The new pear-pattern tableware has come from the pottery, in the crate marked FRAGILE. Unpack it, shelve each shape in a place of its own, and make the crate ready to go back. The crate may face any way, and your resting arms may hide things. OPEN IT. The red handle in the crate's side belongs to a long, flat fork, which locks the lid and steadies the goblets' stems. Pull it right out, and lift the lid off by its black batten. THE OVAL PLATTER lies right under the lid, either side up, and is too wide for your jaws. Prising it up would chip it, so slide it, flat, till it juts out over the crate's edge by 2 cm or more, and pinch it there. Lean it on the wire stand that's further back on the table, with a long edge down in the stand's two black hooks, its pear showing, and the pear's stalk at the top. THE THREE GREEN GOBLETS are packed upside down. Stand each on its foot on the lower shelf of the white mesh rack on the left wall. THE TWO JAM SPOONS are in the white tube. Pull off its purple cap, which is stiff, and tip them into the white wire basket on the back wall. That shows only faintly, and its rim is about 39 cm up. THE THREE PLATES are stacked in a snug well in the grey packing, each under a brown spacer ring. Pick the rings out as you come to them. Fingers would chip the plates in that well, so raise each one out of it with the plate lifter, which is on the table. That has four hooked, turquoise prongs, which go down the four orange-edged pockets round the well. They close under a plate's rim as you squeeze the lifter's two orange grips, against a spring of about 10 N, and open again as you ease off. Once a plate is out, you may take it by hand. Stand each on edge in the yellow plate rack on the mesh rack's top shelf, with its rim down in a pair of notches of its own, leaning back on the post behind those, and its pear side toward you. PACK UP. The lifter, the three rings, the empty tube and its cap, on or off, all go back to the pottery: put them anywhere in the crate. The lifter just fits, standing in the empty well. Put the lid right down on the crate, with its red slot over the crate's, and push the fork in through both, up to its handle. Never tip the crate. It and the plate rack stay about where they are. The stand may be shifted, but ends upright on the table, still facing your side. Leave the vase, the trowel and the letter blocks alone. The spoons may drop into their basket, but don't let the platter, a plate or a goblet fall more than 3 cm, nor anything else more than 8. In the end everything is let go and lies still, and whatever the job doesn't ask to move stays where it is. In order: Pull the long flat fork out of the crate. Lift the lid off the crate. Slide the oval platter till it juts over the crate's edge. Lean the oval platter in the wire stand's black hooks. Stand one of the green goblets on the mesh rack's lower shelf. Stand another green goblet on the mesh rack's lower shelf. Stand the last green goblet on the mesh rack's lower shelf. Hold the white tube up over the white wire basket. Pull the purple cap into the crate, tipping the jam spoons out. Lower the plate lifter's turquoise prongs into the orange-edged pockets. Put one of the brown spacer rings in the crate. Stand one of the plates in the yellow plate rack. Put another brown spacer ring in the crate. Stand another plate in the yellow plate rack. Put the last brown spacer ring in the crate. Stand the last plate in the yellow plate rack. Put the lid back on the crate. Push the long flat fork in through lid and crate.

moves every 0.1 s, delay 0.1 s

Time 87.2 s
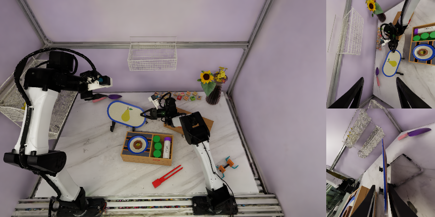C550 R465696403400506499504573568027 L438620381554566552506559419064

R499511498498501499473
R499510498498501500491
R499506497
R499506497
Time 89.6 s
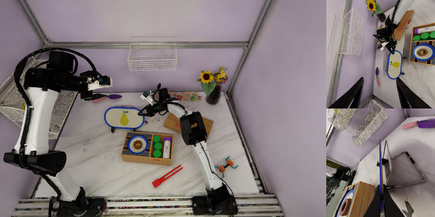C550 R461694403405528483506564577005 L438620381554566552506559419064

R502497500502498499496
R502497500
R502497500
R502497500
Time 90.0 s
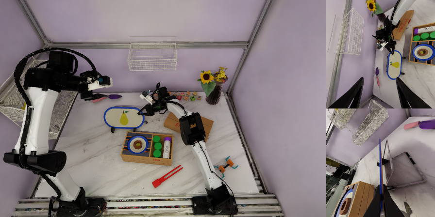C550 R461694403406529482504563577005 L438620381554566552506559419064

R502497500
R502497500
R502498500
R502498500
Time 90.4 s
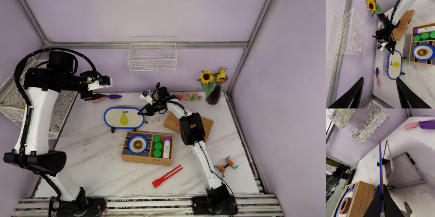C550 R461694403406529482504563578005 L438620381554566552506559419064

R502498501
R502498501
R501498502
R501498502
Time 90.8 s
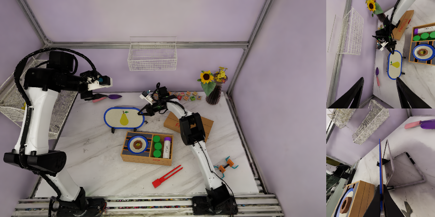C550 R461693402406529481504562578005 L438620381554566552506559419064

R501499502
R501499502
R501499502
R501499502
hold
R500499501501501501524
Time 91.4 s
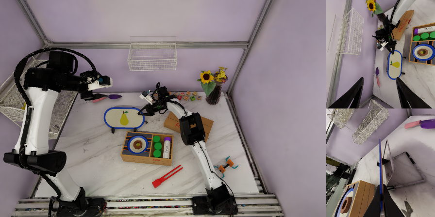C550 R461693402406530481504563578005 L438620381554566552506559419064

R500499501501501501524
R499498500500500501517
R499490501
R498487501502499502500
